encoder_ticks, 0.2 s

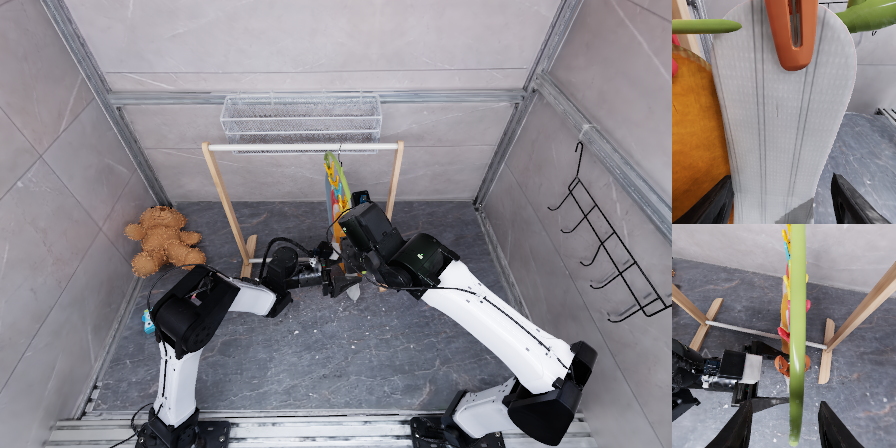R joints 47 81 90 -55 25 23, 304 -88 330, 73 17 -66, 23 -97 0, 47. L joints -35 119 56 59 44 3, 351 -85 168, 18 -98 -2, -98 -18 -1, 67. Camera -130 -33 895, 66 -1 -75, -2 -100 0
2586,2969,3071,1422,2331,2309,47,1650,3400,2690,2724,2552,2081,67

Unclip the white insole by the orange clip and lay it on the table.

2586,2969,3071,1422,2331,2309,48,1650,3400,2691,2721,2552,2082,59
